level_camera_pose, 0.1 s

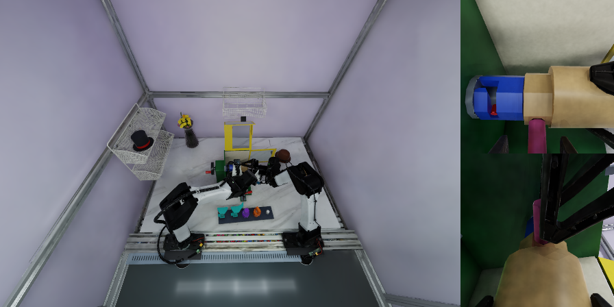R 85 771 502, -99 4 15, -1 -98 17, 65. L 34 752 453, -8 55 83, 100 2 8, 37. Camera 892, 1 78 62, 100 -1 0
R521693376401504515499402517065 L509688363492555583600502508037

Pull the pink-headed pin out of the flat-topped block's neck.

R521693376401504515499402517052 L509689364493556583600501507036
